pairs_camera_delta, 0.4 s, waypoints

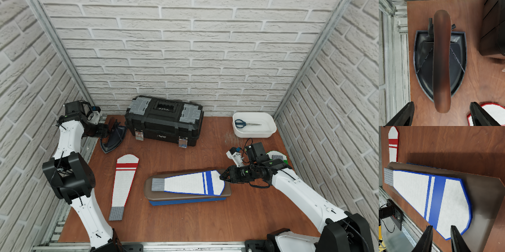R 152 225 760, -68 36 64, 73 24 64, 25. L -453 33 897, 2 19 98, 100 5 -2, 66. Camera 864, 2 -63 -78

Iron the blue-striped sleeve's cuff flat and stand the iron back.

R: position x=-2 y=-4 z=-2 rotation rx=+0.9 ry=-1.4 rz=+0.3 grip=-13 | L: position x=-1 y=-6 z=+4 rotation rx=+1.0 ry=+0.6 rz=+0.6 grip=-1
